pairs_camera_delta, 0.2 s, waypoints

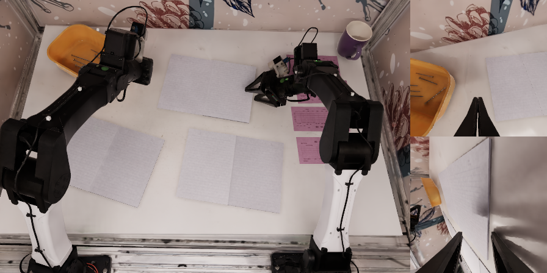R 150 -132 960, -75 10 65, 62 46 64, 45. L -176 -204 885, 16 -33 93, 96 26 -8, 0. Camera 854, 3 -39 -92

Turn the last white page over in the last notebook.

R: position x=+1 y=+0 z=+1 rotation rx=+0.0 ry=+0.5 rz=+0.0 grip=+1
